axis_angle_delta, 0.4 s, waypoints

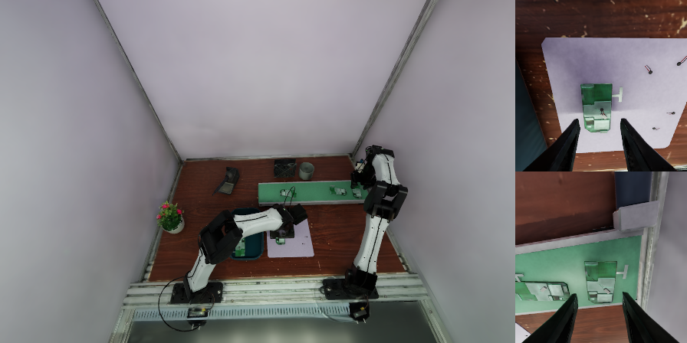R 452 -484 68, 0 1 -100, -16 -99 -1, 55. L 224 -52 39, 16 -3 -99, -1 -100 3, 52. Camera -106 35 898, 64 1 -77, -2 -100 -3

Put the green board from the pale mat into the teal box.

right position: 0.0 0.0 0.0; rotation: -0.71 0.26 -0.66 0.1; gripper: 5.6
left position: -0.3 0.4 -2.1; rotation: 0.86 0.51 -0.01 3.0; gripper: 5.6
